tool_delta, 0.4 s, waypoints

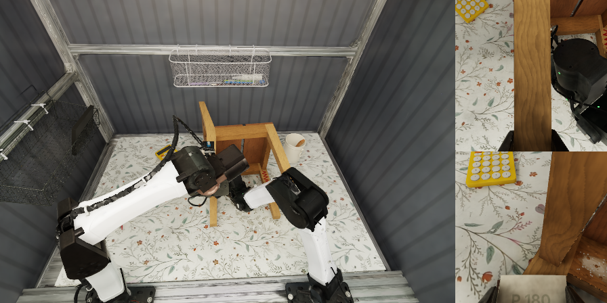R -46 764 546, -52 50 69, 80 0 60, 54. L -43 543 373, -2 84 55, 100 0 4, 28. Camera 805, 1 73 68, 100 -2 0

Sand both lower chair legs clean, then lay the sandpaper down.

R440454446504488496496 L499501502500500500491
